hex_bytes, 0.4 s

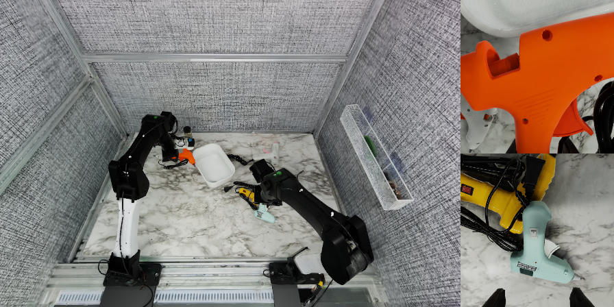R 149 758 375, 5 97 24, 99 -2 -10, 46. L -262 756 597, 10 99 9, 25 6 -97, 30. Camera 881, 0 77 63, 100 0 0

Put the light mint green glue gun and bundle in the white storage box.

8008008008008008007BA91B85C80084983C468FFF
